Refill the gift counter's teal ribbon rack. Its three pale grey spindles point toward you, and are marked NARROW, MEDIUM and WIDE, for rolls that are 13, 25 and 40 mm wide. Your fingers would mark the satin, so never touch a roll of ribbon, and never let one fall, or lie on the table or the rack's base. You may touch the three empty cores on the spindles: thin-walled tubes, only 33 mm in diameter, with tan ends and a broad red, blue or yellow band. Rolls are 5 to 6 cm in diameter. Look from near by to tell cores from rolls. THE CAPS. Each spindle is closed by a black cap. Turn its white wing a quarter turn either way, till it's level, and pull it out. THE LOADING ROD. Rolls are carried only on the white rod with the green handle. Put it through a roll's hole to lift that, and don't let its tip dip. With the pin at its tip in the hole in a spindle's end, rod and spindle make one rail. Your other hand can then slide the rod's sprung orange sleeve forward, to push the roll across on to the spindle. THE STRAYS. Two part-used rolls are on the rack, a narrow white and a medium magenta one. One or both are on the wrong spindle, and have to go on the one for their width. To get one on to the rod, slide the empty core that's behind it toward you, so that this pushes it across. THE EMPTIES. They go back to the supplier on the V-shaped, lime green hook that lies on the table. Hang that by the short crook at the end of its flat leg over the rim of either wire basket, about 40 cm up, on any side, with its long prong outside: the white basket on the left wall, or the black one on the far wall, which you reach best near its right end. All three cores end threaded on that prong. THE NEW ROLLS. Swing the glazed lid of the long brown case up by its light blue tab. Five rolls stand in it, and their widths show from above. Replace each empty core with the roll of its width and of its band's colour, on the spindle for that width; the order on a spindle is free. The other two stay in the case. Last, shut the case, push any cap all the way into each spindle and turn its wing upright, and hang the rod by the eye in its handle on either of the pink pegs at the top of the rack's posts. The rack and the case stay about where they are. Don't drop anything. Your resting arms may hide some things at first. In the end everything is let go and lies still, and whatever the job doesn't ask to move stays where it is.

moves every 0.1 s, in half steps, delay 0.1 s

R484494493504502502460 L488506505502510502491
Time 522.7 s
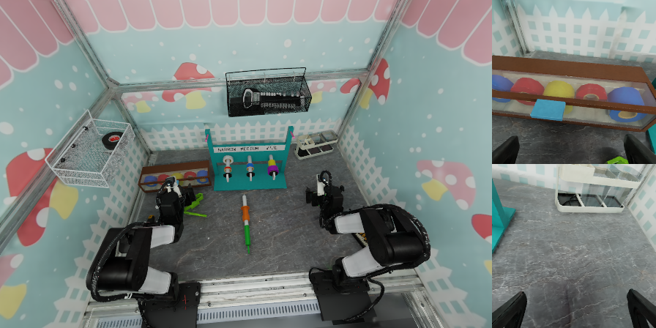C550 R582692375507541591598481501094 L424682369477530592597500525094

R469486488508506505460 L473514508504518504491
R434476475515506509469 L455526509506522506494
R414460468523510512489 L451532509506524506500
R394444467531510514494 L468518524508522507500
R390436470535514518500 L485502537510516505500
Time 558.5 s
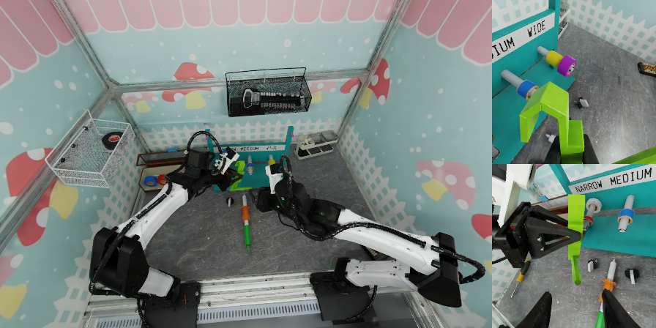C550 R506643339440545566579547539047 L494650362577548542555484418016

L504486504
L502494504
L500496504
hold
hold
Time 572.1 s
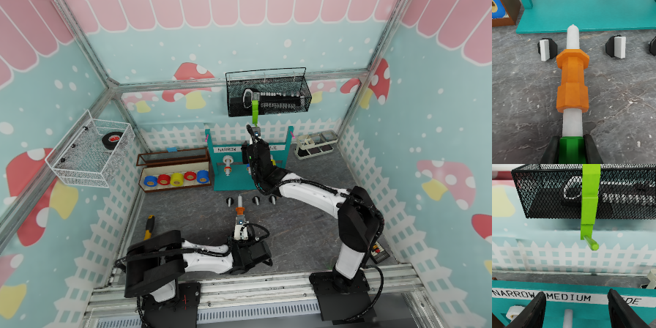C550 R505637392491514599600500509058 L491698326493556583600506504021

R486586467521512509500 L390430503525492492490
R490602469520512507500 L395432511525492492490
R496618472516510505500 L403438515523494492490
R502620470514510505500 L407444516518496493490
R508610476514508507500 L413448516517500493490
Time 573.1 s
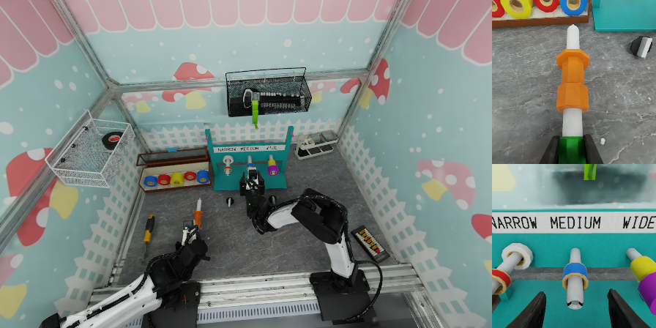C550 R503671380495500600600502505058 L446695321493557582600503507021

R504528498 L477450518516508499490
R500500500500500500500 L500500500500500500490
R500500500 L500500500
L492500499500494502490
L488490505506490500490
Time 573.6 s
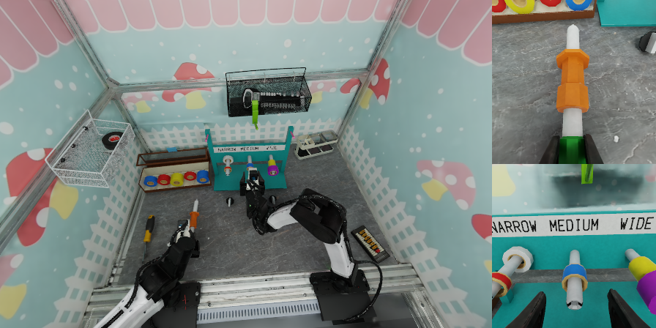C550 R503669379495498600600504505058 L443696321496560580600503503021

R500506500 L485484507510490499490
R500508500 L485484507510490499490
R500508500 L487484507510490501490
R500508500 L485488507508490501490
R500506500 L486490505506492502490
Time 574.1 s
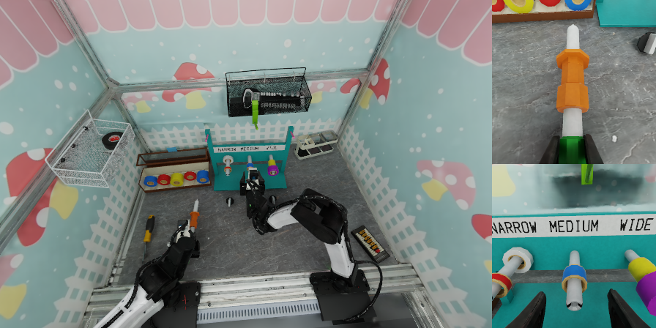C550 R503669379495498600600504505058 L444696321496559581600501504021

R500506500 L488492505506492502490
R500506500 L490492503504494502490
R500506500 L492496503
R500506500 L496498502
R500506500
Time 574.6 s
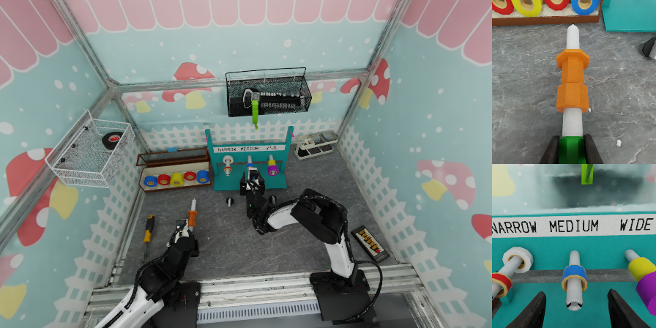C550 R503669379495498600600504505058 L442695321493558581600502507021

R500506500
R500506500
R500504500
R499510514 L501486510498506502490
R498516528 L503474518496510502490
R497522542498502498500 L498450534492512501490
R497524550 L505418550492516497490
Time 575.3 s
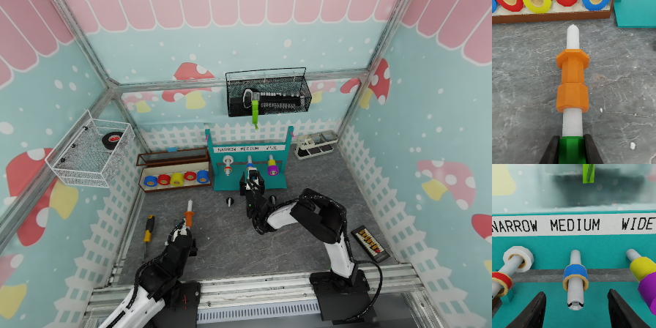C550 R503670380495499600600503505058 L438697321487562578599507511021

R498522554500502496500 L505366580501518490490
R496522552 L507328605509522485490
R495518546 L492324618513524483490
R495516542 L480334617515526483490
R496508528 L465364604519528483490
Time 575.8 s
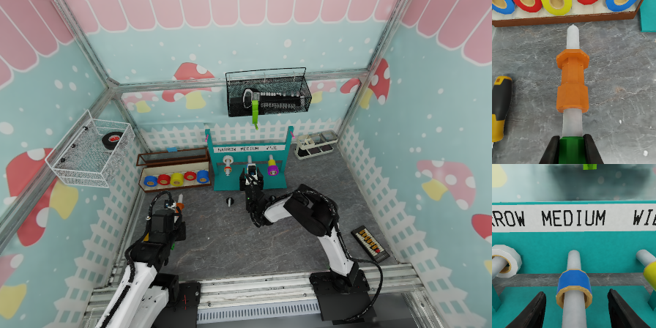C550 R503674389496499600600502504058 L428683329484574565599509514021

R497506520 L458382591525528486490
R497506512 L445404574535528488490
R497506510 L435416566543530491490
R499506510 L423438545552528498490
R499506510 L411450534560528504490
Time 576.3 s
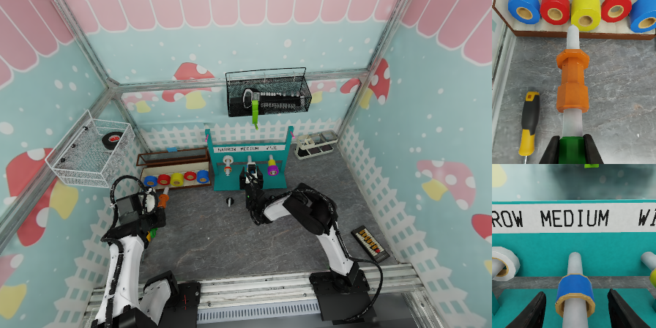C550 R502675390495499600600502505058 L411677335490578562599500516021

R499504508 L419470519563526512490
R502502506 L427488505559526518490
L442488504557526522490
L439478506555524524490
L439468520550524527490
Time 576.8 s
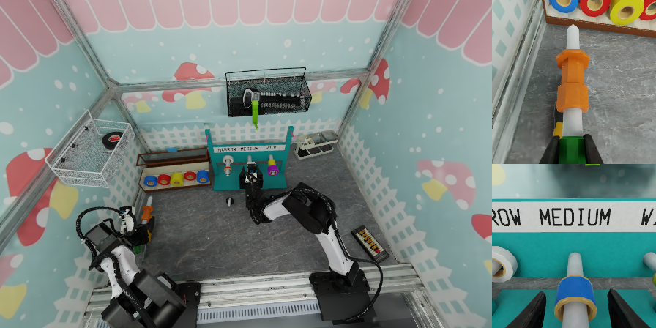C550 R502675392496499600600502504058 L395688326489570570598494521021

L438464528546522527490
L443462548538522527490
L444464562532520524490
L447460575527518522490
L446454581525518520490
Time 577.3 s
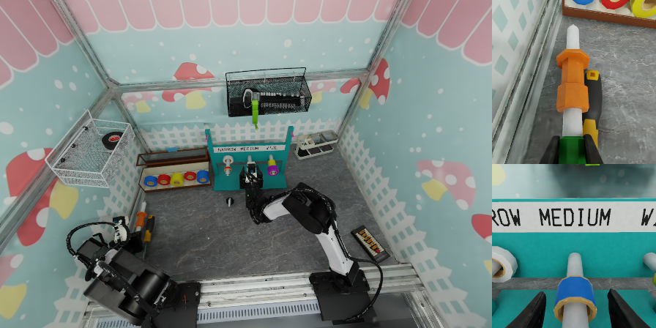C550 R502675392496499600600502504058 L387697322488566574597493521021

L449442579525516522490
L445436574525512522490
L454436561525510520490
L462438552525510518490
L467438548525510516490
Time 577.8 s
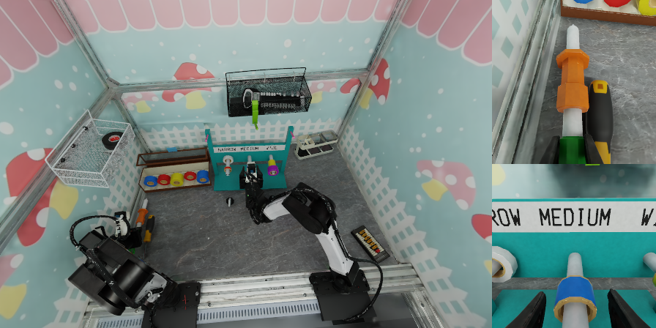C550 R502675392496499600600502504058 L384700328491567573598494517021

L469438546527510516490
L469438546527510516490
L469438546527510516490
L473440544525510516490
L485452537523510512490
